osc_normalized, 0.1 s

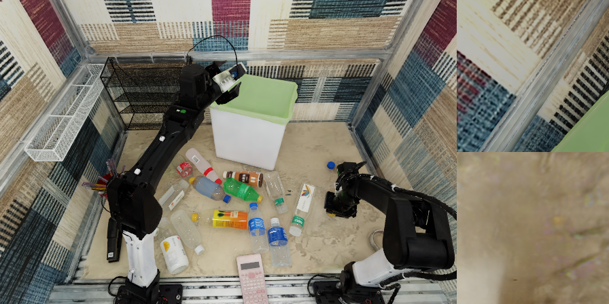R 263 -330 23, 10 0 -99, -35 -94 -3, 29. L 541 40 435, 83 -56 -4, -42 -56 -72, 74. Camera -119 49 868, 63 0 -78, -2 -100 -2

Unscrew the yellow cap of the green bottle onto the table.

[0.002, -0.002, 0.014, 0.001, -0.004, 0.004, 0.09, -0.079, 0.036, -0.026, 0.019, 0.028, 0.003, -0.54]
